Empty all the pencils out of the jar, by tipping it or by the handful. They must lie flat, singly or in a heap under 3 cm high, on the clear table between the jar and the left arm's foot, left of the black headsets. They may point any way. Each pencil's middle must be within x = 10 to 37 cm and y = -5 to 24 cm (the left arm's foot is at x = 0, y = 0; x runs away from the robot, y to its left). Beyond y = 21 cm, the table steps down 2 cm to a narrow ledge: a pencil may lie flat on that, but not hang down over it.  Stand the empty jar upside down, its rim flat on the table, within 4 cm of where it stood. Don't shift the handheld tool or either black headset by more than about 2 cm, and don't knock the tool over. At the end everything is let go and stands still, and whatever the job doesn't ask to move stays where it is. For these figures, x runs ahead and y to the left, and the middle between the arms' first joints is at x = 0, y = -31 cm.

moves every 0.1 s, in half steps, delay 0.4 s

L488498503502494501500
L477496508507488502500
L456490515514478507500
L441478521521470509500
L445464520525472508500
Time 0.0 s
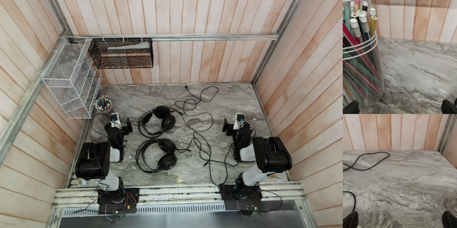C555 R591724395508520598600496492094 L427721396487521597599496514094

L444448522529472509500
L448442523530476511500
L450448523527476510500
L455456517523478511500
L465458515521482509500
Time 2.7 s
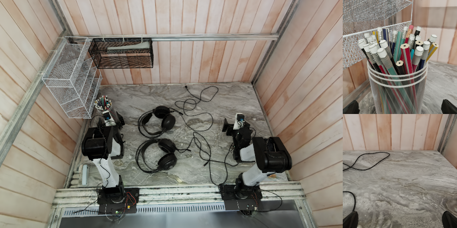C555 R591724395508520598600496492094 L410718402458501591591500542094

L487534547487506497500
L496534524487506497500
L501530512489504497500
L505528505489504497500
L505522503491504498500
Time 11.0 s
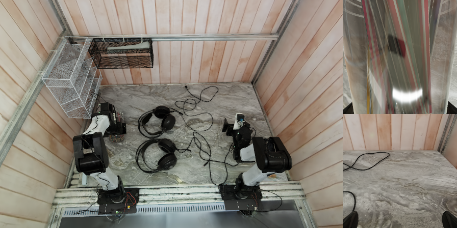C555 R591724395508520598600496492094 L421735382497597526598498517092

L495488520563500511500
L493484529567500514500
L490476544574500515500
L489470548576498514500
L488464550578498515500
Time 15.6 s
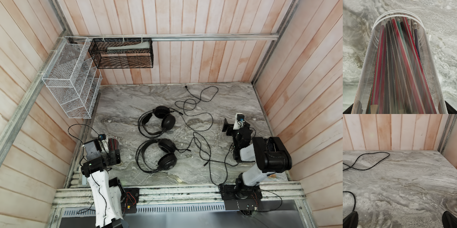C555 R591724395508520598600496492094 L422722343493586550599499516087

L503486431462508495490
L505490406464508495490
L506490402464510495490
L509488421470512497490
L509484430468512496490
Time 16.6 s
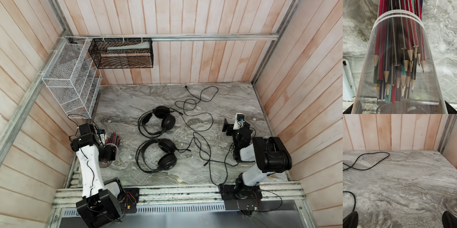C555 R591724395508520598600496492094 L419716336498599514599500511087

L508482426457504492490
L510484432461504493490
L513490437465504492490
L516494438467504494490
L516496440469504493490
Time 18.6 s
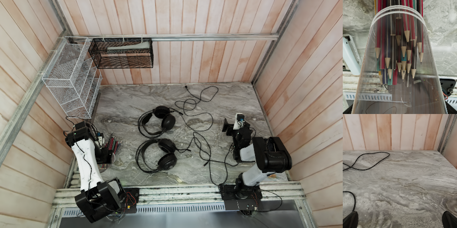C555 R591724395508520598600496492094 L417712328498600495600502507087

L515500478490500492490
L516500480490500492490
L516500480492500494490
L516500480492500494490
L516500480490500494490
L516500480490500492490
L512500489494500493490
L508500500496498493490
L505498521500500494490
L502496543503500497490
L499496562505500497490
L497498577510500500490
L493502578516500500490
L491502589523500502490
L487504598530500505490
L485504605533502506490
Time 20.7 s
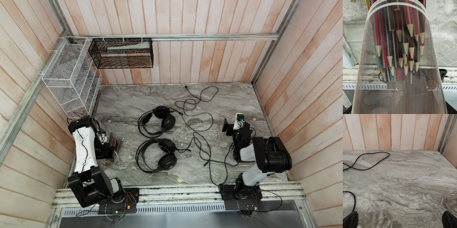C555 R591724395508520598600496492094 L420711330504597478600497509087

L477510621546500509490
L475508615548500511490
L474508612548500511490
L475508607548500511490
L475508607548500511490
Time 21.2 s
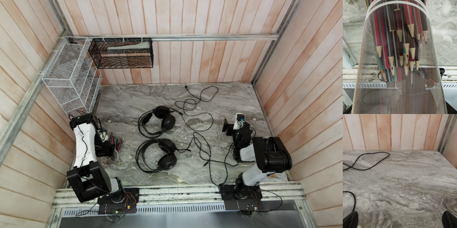C555 R591724395508520598600496492094 L420711332505597475600497508087

L475508607548500511490
L474506601546500511490
L473500589542500512490
L474498577536500514490
L477500564530500513490
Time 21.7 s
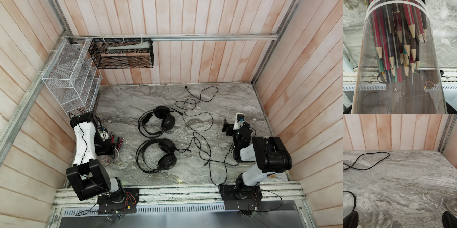C555 R591724395508520598600496492094 L421712335506597478600495508087

L480502550523500511490
L483502539519500510490
L485500531514500507490
L489500521512498505490
L493498514507500504490
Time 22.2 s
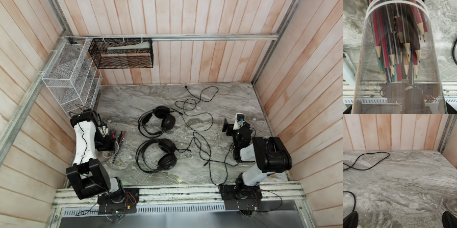C555 R591724395508520598600496492094 L419712343504599489600497507087

L495498505
hold
hold
hold
hold
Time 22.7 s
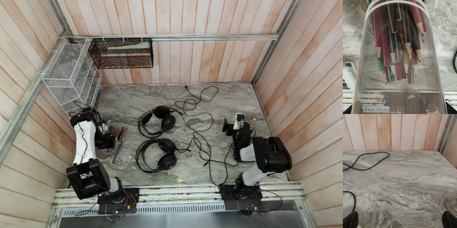C555 R591724395508520598600496492094 L418712346502600495600498508087

hold
hold
hold
hold
L500504490
L498506482502500500490
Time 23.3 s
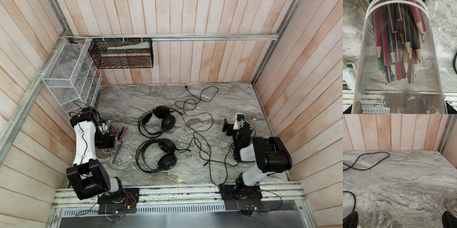C555 R591724395508520598600496492094 L418712346501600496600499507087

L498512468506502500490
L498524451504504499490
L498528441501508498490
L498528441499510496490
L496526443497512497490
L496526443493516496490
L494522444490518494490
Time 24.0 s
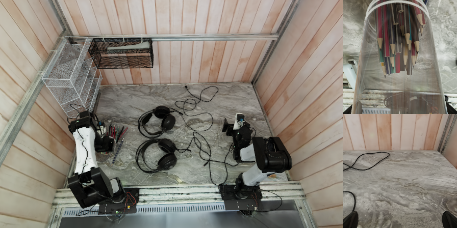C555 R591724395508520598600496492094 L417712342500600500600500508087

L494520444486518493490
L500518452486516493490
L504516458486516493490
L506514459486514493490
L505514462486510493490
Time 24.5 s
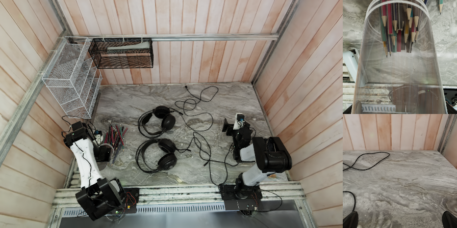C555 R591724395508520598600496492094 L414714331498600501600502504087

L507514463485508491490
L508514467485508491490
L508514467485508491490
L510512467485508491490
L510510467485506491490
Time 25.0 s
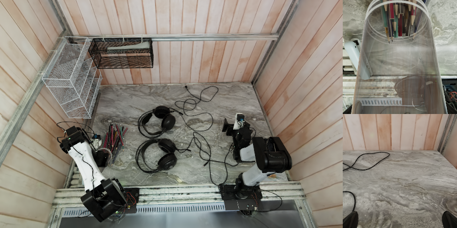C555 R591724395508520598600496492094 L412714326497600499600503499087

L512510472485506491490
L511512479488504493490
L512512483490504492490
L511512485492502492490
L513512486492502492490
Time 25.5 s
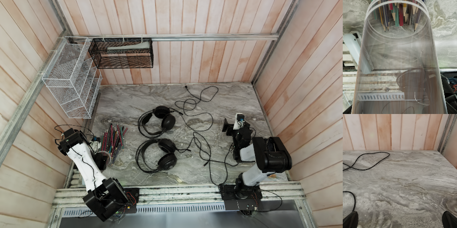C555 R591724395508520598600496492094 L411713323497600495600503497087

L513512486492502492490
L511512487492502492490
L508510490494502493490
L505506495497500495490
L502504500
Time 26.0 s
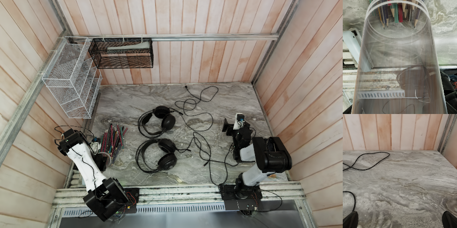C555 R591724395508520598600496492094 L412714322498600493600502496087

hold
hold
hold
hold
L502486501504492501490
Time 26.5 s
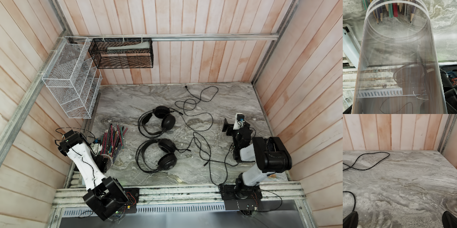C555 R591724395508520598600496492094 L412715320500600490600499495087

L505470503508486500490
L508460531511482501490
L507452562515480502490
L507458579513480503490
L510472588510482500490
L511484592506482500490
L510490598507486502490
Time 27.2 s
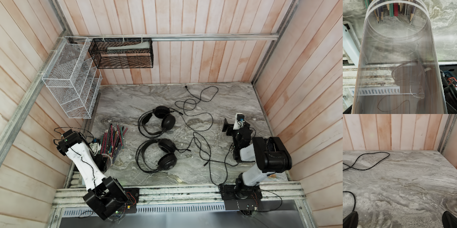C555 R591724395508520598600496492094 L413711323500600493600500499087

L506488575509486504490
L505490579509486504490
L507488585507488504490
L509490603507492502490
L505492579507492502490
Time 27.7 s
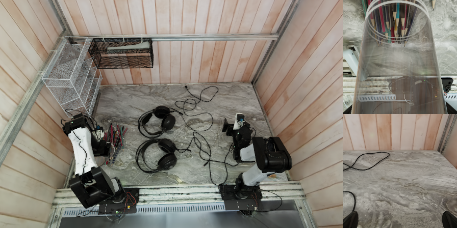C555 R591724395508520598600496492094 L415709337502600491600498502087

L487498573505492503490
L473504573500492502490
L472504571
L464516561499496502490
L456522546499498502490
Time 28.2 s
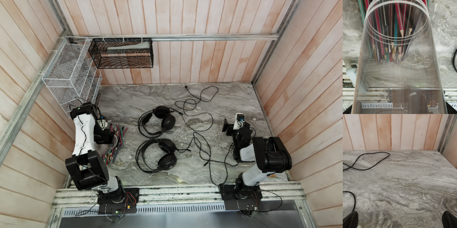C555 R591724395508520598600496492094 L416710351502599489600498506087

L488516536
L530514528
L561512520503500505490
L581514517505498505490
L552514512504496499490
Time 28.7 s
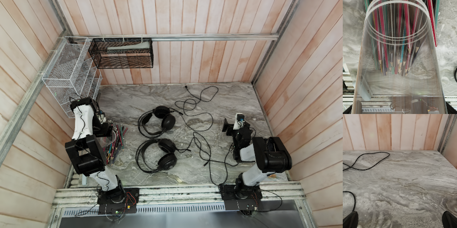C555 R591724395508520598600496492094 L412714360504599485600497508087

L523518509504494493490
L483520506501494489490
L458522506501496489490
L434522508500498492490
L422520509
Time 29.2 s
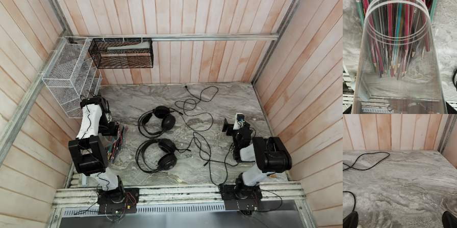C555 R591724395508520598600496492094 L418714362496599485600505505087

L447516509
L459518508498506509490
L496518509498504515490
L523518511498502515490
L548518509498500515490
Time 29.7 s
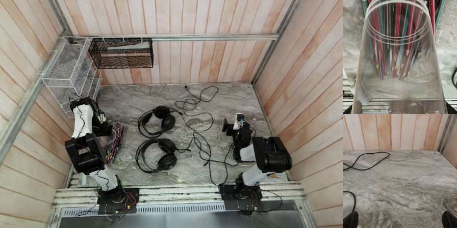C555 R591724395508520598600496492094 L411715361509599487599492509087

L566518508499498511490
L581514509501496504490
L597514507501494496490
L553510505502494491490
L507504502501492489490
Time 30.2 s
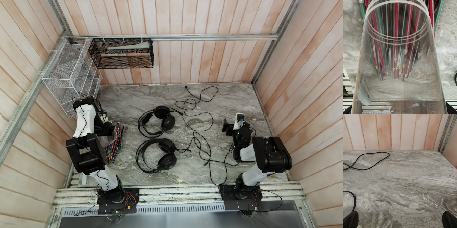C555 R591724395508520598600496492094 L414716362501599486600500506087

L482472511507494486490
L472438519512498491490
L477434549517502496490
L487448563520504499490
L497476563514504499490
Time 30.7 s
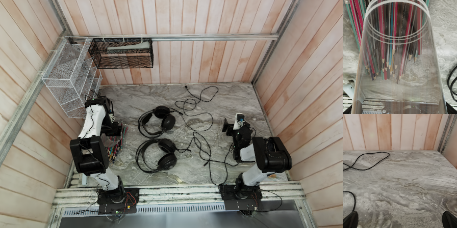C555 R591724395508520598600496492094 L421716362498599486600503507087

L501490555510502498490
L501490551512502499490
L501486547515502500490
L500486543515502500490
L500488543513502501490
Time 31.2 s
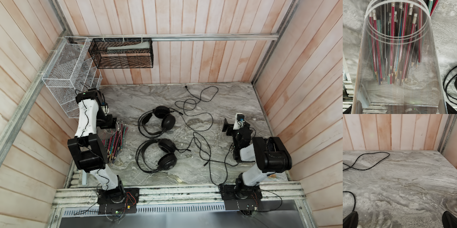C555 R591724395508520598600496492094 L416709372500600494600500508086

L502490543513502501490
L502490541513502501490
L504490540513500501490
L504488540513500501490
L505488536513502501490
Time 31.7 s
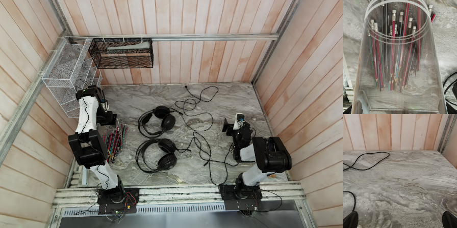C555 R591724395508520598600496492094 L416709376501600497600500508086

L505490528511502501490
L506488523511500501490
L506488523511500501490
L505488521508500500490
L505488521508500500490
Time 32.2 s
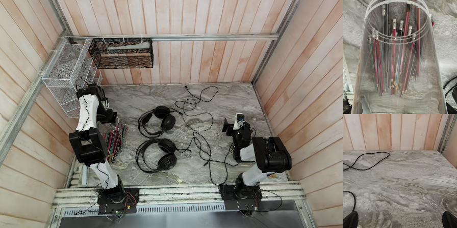C555 R591724395508520598600496492094 L415709379501600499600500508086

L504490517508500500490
L503496512
L501498506
hold
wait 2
L496498507501508504490
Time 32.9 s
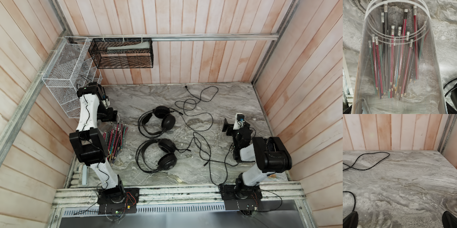C555 R591724395508520598600496492094 L416708381501600502600499507086

L493498512500516508490
L485500524499530513490
L481504530497540519490
L473504533494548524490
L471502534492552527490
L469498534492554527490
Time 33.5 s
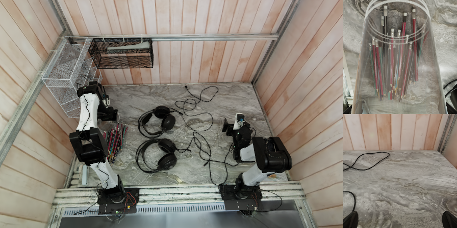C555 R591724395508520598600496492094 L416707383500600504600500505086

L470498530490556527490
L470496528486556528490
L470496528486556528490
L472496528484554529490
L471496526483554531490
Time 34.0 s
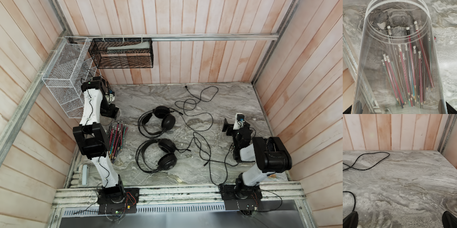C555 R591724395508520598600496492094 L413707392489599505596512476086

L472494528481554532490
L472494528481554532490
L472494528479554530490
L473494525477552531490
L474494527477552533490
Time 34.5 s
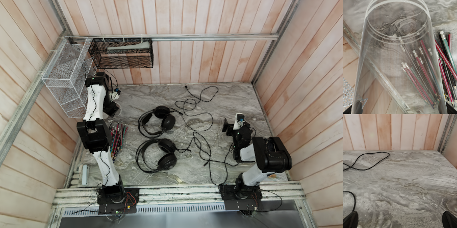C555 R591724395508520598600496492094 L411707399478597506583522449086

L476496527475552533490
L477496524473550533490
L476494529473550533490
L476496527473548533490
L477496524471548534490
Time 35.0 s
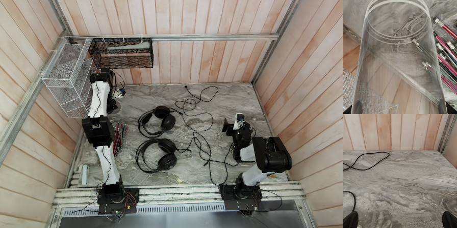C555 R591724395508520598600496492094 L408706407464593508557528423086

L477502524469548534490
L480506526470548536490
L480514528468546537490
L481520532470546536490
L482524533468544537490
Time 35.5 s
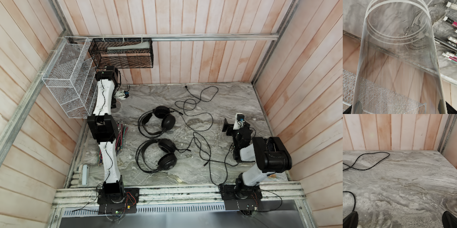C555 R591724395508520598600496492094 L407706414454588510531526409086

L482524535470542538490
L483526531470538536490
L484526527471534534490
L483532515478524526490
L483540504483514521490
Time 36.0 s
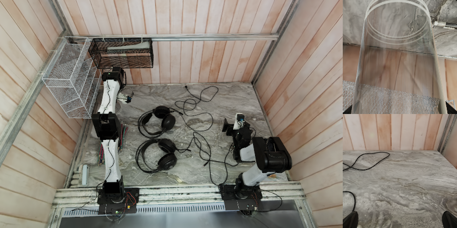C555 R591724395508520598600496492094 L407710420443581511501514401086

L483540496489508515490
L484524494495504514490
L487506481501502512490
L489496466502500508490
L490496451501498504490
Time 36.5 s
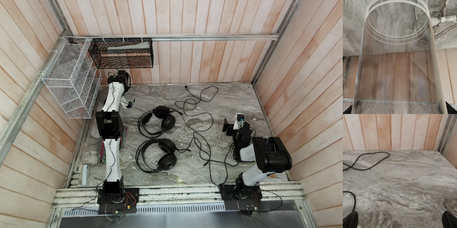C555 R591724395508520598600496492094 L406719423436576511483499401086

L492496444
L492494442499496502490
L495494446
L494494458
L492494467
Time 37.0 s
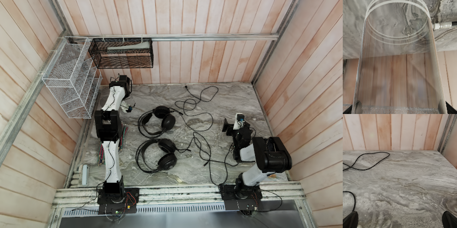C555 R591724395508520598600496492094 L406721420433573512482500402086

L489494474
L488494484
L488496493
L489496499
L486498503
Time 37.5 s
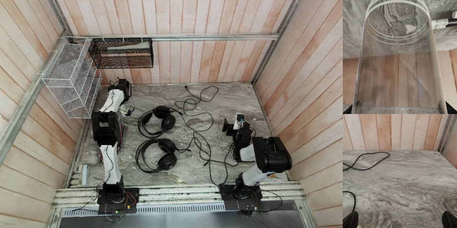C555 R591724395508520598600496492094 L405721413432572512483500401086

L486498501
L484508502494498501490
L484514500492498502490
L483512498493498504490
L484508494493498504490
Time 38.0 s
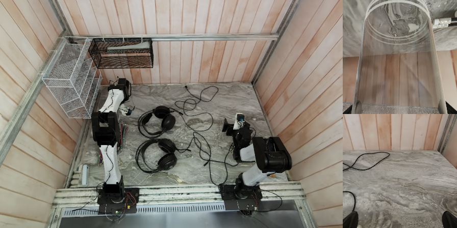C555 R591724395508520598600496492094 L406720415433573513483502402086

L484506492493498504490
L484506492493498504490
L484506492493498504490
L484506492493498504490
L485506491495498503490
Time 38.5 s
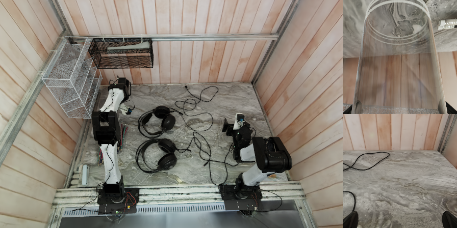C555 R591724395508520598600496492094 L406721416433573513483502401086

L490506492495500503490
L495506495
L499506494
L499504496
L501504496
